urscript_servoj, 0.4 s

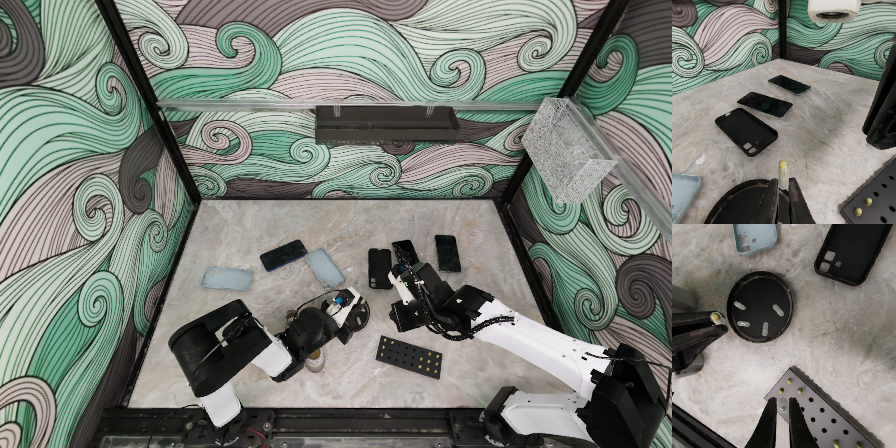R joints 42 74 49 -36 -4 24, 226 -85 131, 33 38 -87, 37 -90 -25, 10. L joints -49 98 19 67 0 0, 257 2 117, 64 -74 -21, -76 -65 -1, 10. Camera -135 62 908, 64 0 -77, 0 -100 0
servoj([0.7308, 1.2980, 0.8574, -0.6209, -0.0709, 0.4210]) # right
rq_move(229) # right
servoj([-0.8556, 1.7121, 0.3236, 1.1678, -0.0020, 0.0055]) # left
rq_move(229) # left

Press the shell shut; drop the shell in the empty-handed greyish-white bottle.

servoj([0.5675, 1.5155, 1.1289, -0.6817, -0.4768, -0.0159]) # right
rq_move(238) # right
rq_move(236) # left
